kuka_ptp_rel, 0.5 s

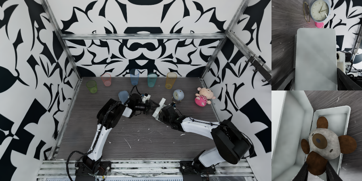R joints 35 87 39 -5 12 55, 314 -133 45, 59 16 -79, -29 -87 -40, 31. L joints -33 134 71 47 57 -72, 372 -94 65, 0 -99 -16, -7 -16 98, 77. Camera -121 69 890, 62 -1 -78, -1 -100 1

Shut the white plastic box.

R: PTP_REL {A1 0.05, A2 0.67, A3 -0.89, A4 1.90, A5 0.03, A6 0.05}
R: GRIP(25.9)
L: PTP_REL {A1 0.00, A2 0.00, A3 0.00, A4 0.07, A5 -0.04, A6 0.00}
L: GRIP(66.9)
